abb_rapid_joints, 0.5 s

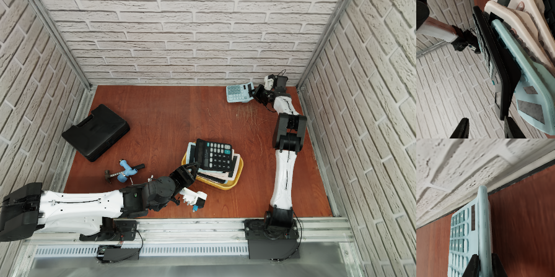R joints -9 154 127 -16 -38 30, 660 -300 39, 66 52 -55, -8 -68 -73, 14. L joints -75 68 31 17 -34 101, 179 -16 200, 73 -61 -29, 4 47 -88, 34. Camera -122 -48 911, 50 -2 -86, -1 -100 2
T_ROB_R: MoveAbsJ [-8.6,153.7,126.9,-16.3,-37.8,30.4], vmax, fine, tool0;
T_ROB_R: g_MoveTo 14.5;
T_ROB_L: MoveAbsJ [-75.2,68.1,31.0,16.8,-34.1,101.3], vmax, fine, tool0;
T_ROB_L: g_MoveTo 34.2;

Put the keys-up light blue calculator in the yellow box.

T_ROB_R: MoveAbsJ [-5.7,118.1,87.4,-8.3,-33.5,36.6], vmax, fine, tool0;
T_ROB_R: g_MoveTo 0.0;
T_ROB_L: MoveAbsJ [-65.5,40.2,19.0,6.1,-42.5,97.7], vmax, fine, tool0;
T_ROB_L: g_MoveTo 32.9;
